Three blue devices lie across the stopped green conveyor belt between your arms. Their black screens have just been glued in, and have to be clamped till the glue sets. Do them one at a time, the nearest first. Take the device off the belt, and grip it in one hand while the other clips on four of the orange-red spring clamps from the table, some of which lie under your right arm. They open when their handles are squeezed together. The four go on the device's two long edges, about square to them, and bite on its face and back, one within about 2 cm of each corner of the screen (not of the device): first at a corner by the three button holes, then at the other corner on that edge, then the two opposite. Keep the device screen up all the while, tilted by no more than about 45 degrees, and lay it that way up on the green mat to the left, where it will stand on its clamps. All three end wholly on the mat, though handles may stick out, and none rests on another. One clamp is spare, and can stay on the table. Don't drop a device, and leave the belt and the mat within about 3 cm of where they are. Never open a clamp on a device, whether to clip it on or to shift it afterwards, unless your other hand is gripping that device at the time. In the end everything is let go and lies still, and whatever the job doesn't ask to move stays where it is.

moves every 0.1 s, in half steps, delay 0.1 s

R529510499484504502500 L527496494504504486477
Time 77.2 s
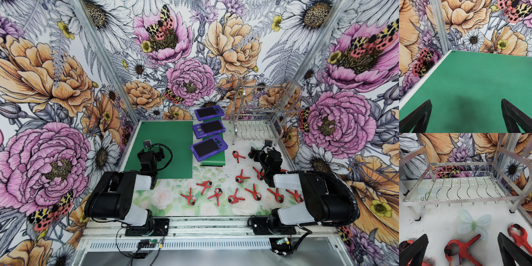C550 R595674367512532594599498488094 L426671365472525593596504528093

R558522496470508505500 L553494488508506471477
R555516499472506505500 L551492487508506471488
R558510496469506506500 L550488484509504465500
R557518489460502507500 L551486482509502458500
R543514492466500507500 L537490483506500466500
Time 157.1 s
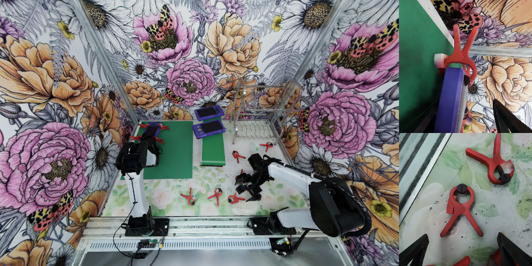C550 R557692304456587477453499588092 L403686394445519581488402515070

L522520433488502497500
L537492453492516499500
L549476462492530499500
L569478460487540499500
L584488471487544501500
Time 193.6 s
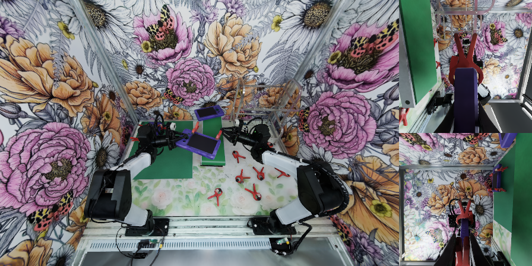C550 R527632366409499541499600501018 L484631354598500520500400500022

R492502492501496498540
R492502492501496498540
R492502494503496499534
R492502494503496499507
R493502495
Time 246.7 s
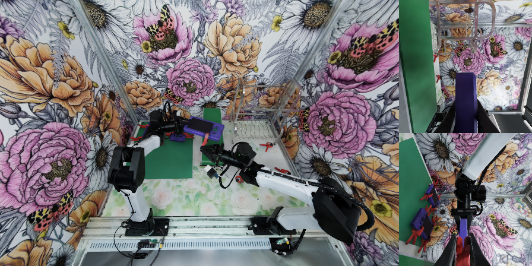C550 R502631337407500536500400500018 L490631380597501524501400500022

R525502502500484500490
R516500498498486499490
R509502495498488499490
R501502492498492499490
R498502495
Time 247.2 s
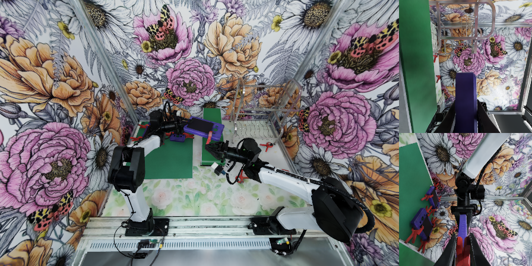C550 R506631338404500529500400500018 L490631380597501524501400500022

R499502497498496499540
R501502498498498499540
R500502500498498499534
R500502500498498499507
R501502503
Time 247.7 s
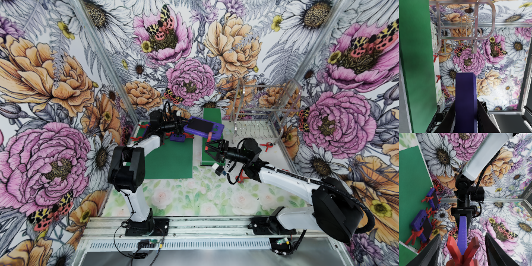C550 R506631338404499527500400499060 L490631380597501524501400500022

R501504503
R507506479
R510506452
R530516445487510490500
R544532452474522480500
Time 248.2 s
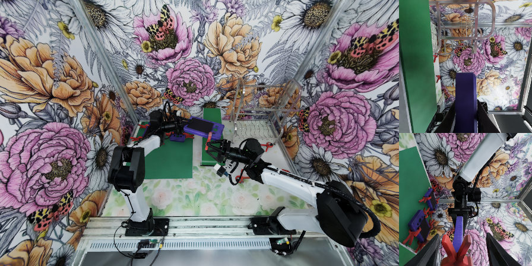C550 R508628335404498527502400498062 L490631380597501524501400500022

R558552475465532470500
R570580495457538462500
R576606515453538456532
R582616528452540456532
R564598527461530464516
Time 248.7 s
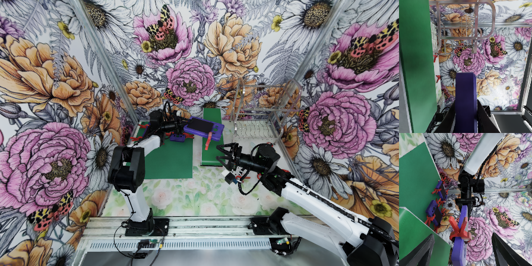C550 R520628329410513542491401511085 L490631380597501524501400500022

R565580525466528468500
R570564525469526470500
R565552521476524475500
R568552518476524475500
R574558514472524473500
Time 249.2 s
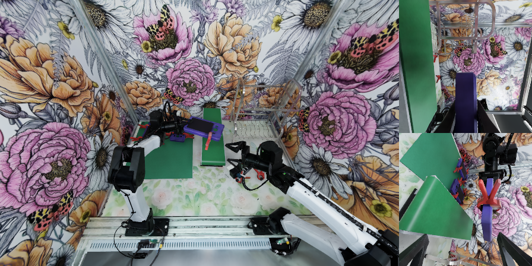C550 R534639335424535554480407532092 L490631380597501524501400500022

R570554514473524476500
R571556511474524474500
R572564504472524473500
R568560505473522476500
R571562502472522475500
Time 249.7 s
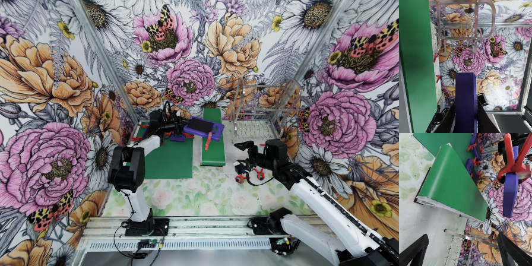C550 R546644339437549560476414545092 L490631380597501524501400500022

R574566499470524474500
R564562497472520475500
R569564492470522474500
R575564493470522474500
R569560492471520477500
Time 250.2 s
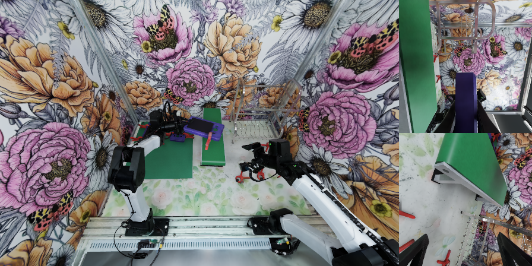C550 R561653341456566561474426562093 L490631380597501524501400500022

R574560490469522476500
R575560488469522476500
R570552488471520477500
R575552486471520477500
R578552485469520476500
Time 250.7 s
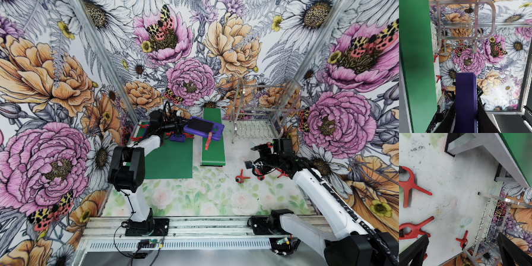C550 R575660342475578557477438575093 L490631380597501524501400500022

R576550484470520479500
R577550483468520478500
R580550480466520477500
R576546480468518478500
R579548477466518477500
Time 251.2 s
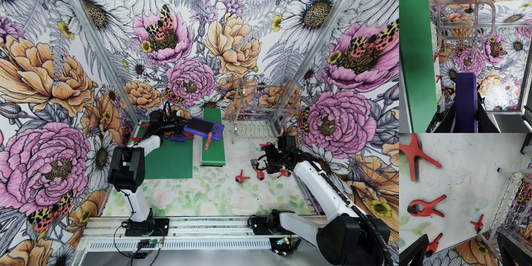C550 R591666342493588548484452586093 L490631380597501524501400500022

R581550473464520476500
R572546474466516479500
R571550471462518477500
R573552470460520477500
R561546469465516481500
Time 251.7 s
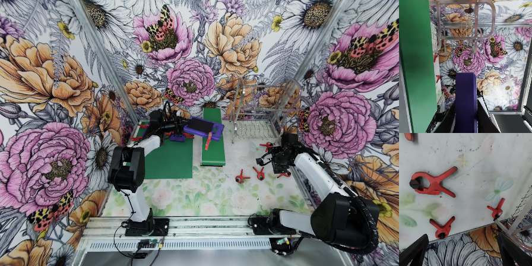C550 R606673341511594534492467594093 L490631380597501524501400500022

R562554467461520479500
R558558466461520479500
R547552470464518483500
R542552468466520483500
R536544472470518483500
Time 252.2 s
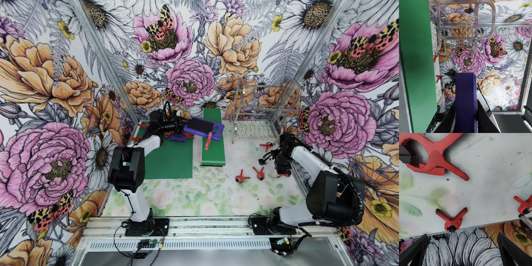C550 R617681340524596515500484599093 L490631380597501524501400500022

R531542472471518486500
R528542470473516486500
R522534473476514490500
R515530474480510491500
R510530476483506495500
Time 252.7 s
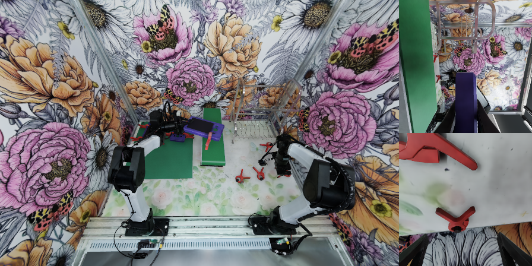C550 R622687339532595504508494599093 L490631380597501524501400500022

R504532476486504498500
R502534475486502498500
R501538472486502498500
R499536467483502499500
R496534464482502501500
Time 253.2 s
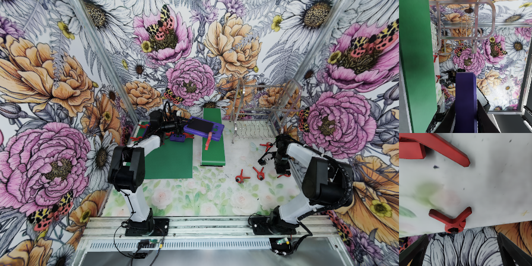C550 R623689341534594504509492599093 L490631380597501524501400500022

R496530464482502501500
R496528464482502501500
R497528462480502500500
R495528461480500500500
R495524465482500501500
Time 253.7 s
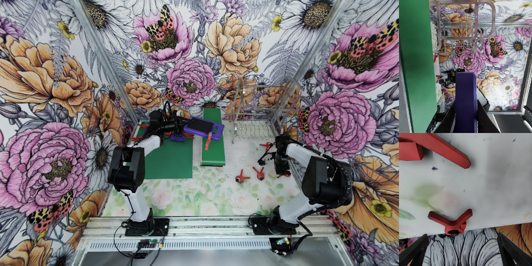C550 R623690340534594503510493599093 L490631380597501524501400500022

R498514475488500502500
R497504486493500501500
R499500493
R500500496
hold
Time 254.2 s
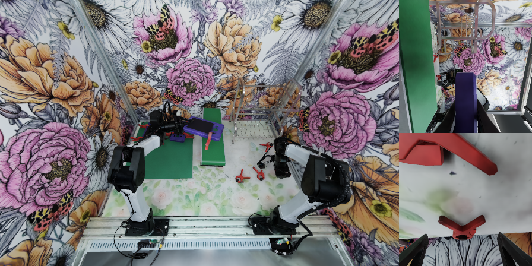C550 R623692336534594497510499599093 L490631380597501524501400500022

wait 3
R502516501
R504534502501502498500
R504542502
R504540506
R505524513507502499500
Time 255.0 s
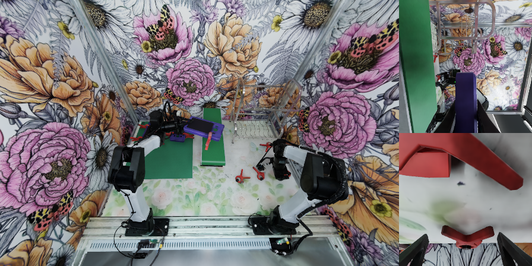C550 R622698335533594494510503599093 L490631380597501524501400500022

R505512515508502497500
R503506512507502499500
R502504510
R501504507
R500504504
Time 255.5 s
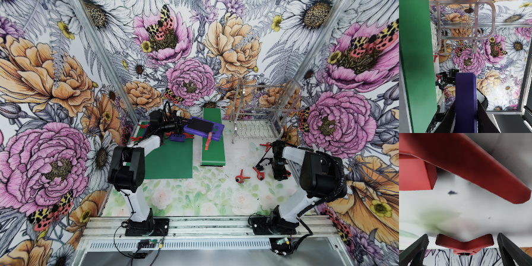C550 R623700336534594495511501599093 L490631380597501524501400500022

R500504504
R500504504
R499502502502500501460
R498502499500500500460
R496502498499500502460
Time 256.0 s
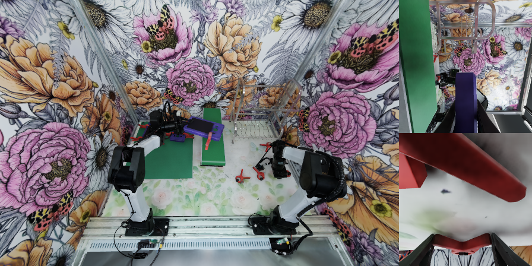C550 R624700336535594496512500599065 L490631380597501524501400500022

R496502500499500502460
R496502500501498503460
R496502500499498502473
R496502498499498502483
R496502498499498502483
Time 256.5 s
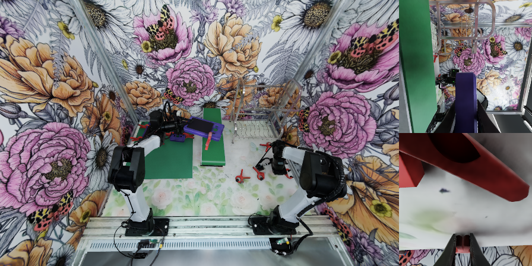C550 R624700336536593496512499599018 L490631380597501524501400500022

R496502500499498502483
R496480498
R494460498
R480430500502482501490
R467400501505466498490
R447380502510454496490
R429378498509446495490
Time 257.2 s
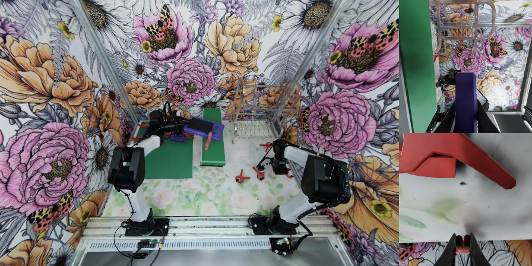C550 R620693335534594499505499600018 L490631380597501524501400500022

R410394488504444495490
R400406479500444496490
R405416484502450496490
R416422488505456498490
R431430493508464497490
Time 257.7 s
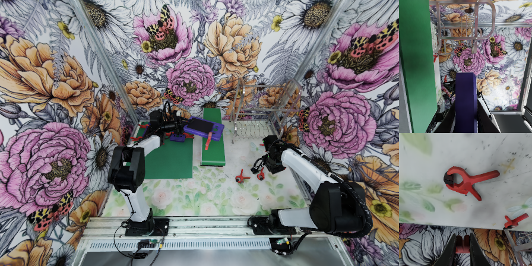C550 R601677334531594514469496595018 L490631380597501524501400500022

R433434493510466498490
R430432496514466497490
R432432497516466498490
R431432493518468499490
R431432488517472501490
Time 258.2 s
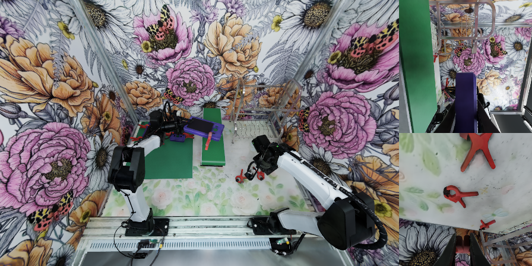C550 R585669331526594524447493584018 L490631380597501524501400500022

R428434485517474501490
R452442490515484500490
R453446487515486500490
R449446483515488500490
R431440477517482501490
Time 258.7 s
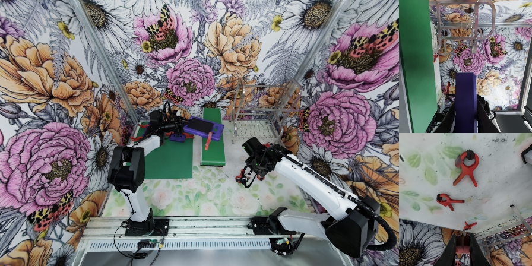C550 R573663328520593530433490574018 L490631380597501524501400500022

R448444484516490503490
R450450490516492504490
R444454494516492504490
R425454492517488505490
R440460498517492505490
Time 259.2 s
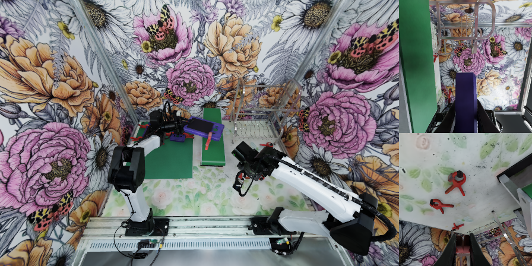C550 R558658322514592536423487562018 L490631380597501524501400500022

R442464504518494510490
R435464509519494512490
R415460510522490516490
R427460513520494515490
R425462518520496519490
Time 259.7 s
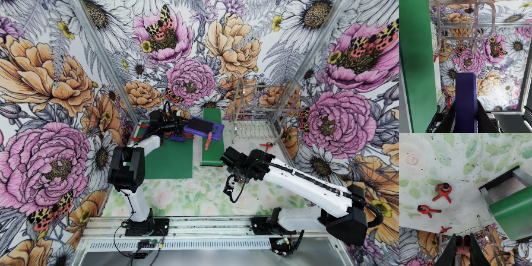C550 R544656320507591540418483554018 L490631380597501524501400500022

R420462520521496522490
R404462520524492525490
R420462520523494523490
R417460521522496525490
R411456525522496529490
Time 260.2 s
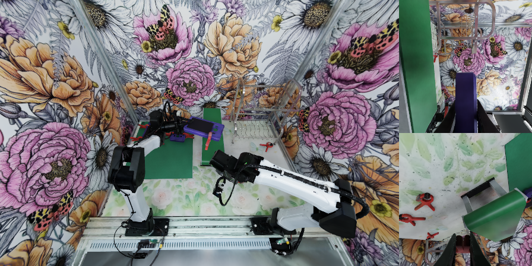C550 R531656320498590544416475548018 L490631380597501524501400500022

R396456525525494532490
R414458522522496529490
R411454525523496532490
R404450527524496536490
R390446529525494539490
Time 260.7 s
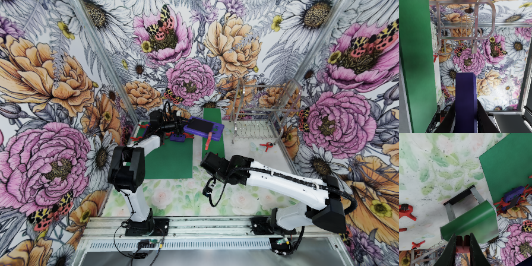C550 R517656322486586549417463541018 L490631380597501524501400500022

R407448526523496534490
R404444527523496538490
R400440527526496541490
R388436529526496546490
R409440525523498538490
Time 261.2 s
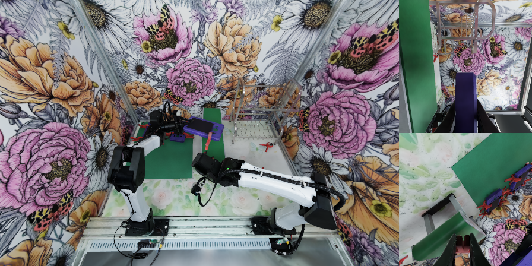C550 R502656324472580553422449535018 L490631380597501524501400500022

R408434528525498543490
R402424532527498548490
R402422530526498550490
R399424533529498554490
R396420534531500559490
